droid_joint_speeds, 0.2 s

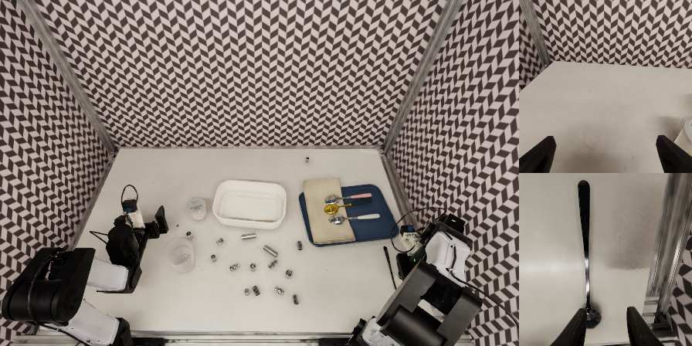R joints -42 82 51 -54 0 -42, 182 -470 65, 6 -6 -100, 0 -100 6, 36. L joints -1 91 13 66 -5 -3, 372 310 104, 98 7 -21, 7 -100 3, 90. Camera -111 -60 877, 64 1 -77, 0 -100 -1

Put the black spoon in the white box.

[0.26, 0.15, -0.06, 0.06, -0.03, 0.28, 0.61, 0.00, 0.00, 0.00, 0.00, 0.00, 0.00, 0.00]
